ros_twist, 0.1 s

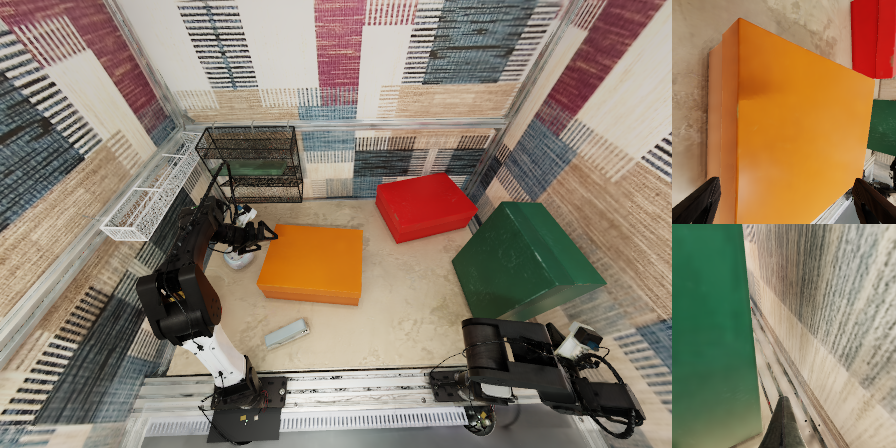R 116 -527 124, 88 -42 -19, -43 -90 1, 0. L 395 287 173, 26 -64 -72, -3 -75 66, 93. Camera -42 57 796, 63 -1 -78, -3 -100 -1

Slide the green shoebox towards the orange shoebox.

right_twist: {linear: {x: 0.000, y: 0.000, z: 0.000}, angular: {x: 0.00, y: 0.00, z: 0.00}}
right_gripper: {position: 0.000}
left_twist: {linear: {x: 0.000, y: 0.000, z: 0.000}, angular: {x: 0.00, y: 0.00, z: 0.00}}
left_gripper: {position: 0.093}
